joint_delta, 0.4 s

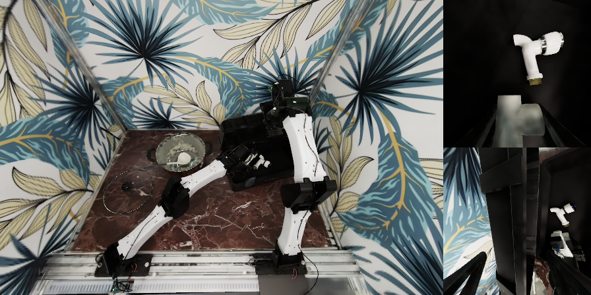R joints 5 116 140 -74 5 81, 493 -272 316, 62 0 -78, -76 -22 -61, 92. L joints -51 160 149 -41 0 1, 430 -211 33, 40 -47 -78, -77 -63 -1, 57. Camera -39 -63 796, 62 -2 -78, -1 -100 1

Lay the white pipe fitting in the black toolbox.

R500500500500500500501 L500513517501497503514
